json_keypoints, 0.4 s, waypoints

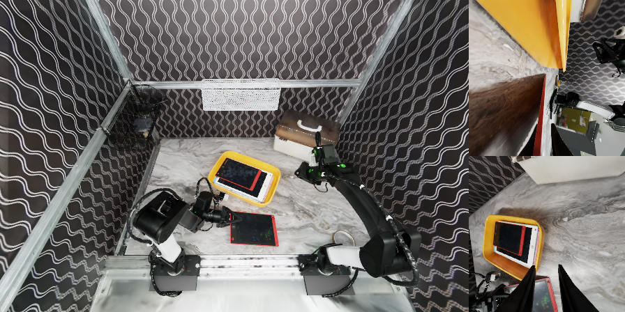R 330 -234 196, 51 22 -83, -23 -90 -38, 34. L 175 47 61, -5 -95 -31, 0 -31 95, 16. Camera -133 59 897, 63 0 -77, 0 -100 -1
{"right": {"points": [268.9, -260.7, 295.7, 336.2, -210.0, 206.0, 323.5, -258.8, 185.4]}, "left": {"points": [180.4, 161.0, 98.1, 175.0, 41.4, 78.1, 174.9, 52.6, 43.8]}}

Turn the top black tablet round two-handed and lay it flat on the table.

{"right": {"points": [268.5, -260.7, 295.4, 335.5, -210.0, 205.5, 322.7, -259.0, 185.0]}, "left": {"points": [178.3, 161.8, 101.1, 172.6, 35.9, 90.0, 171.1, 67.9, 16.6]}}
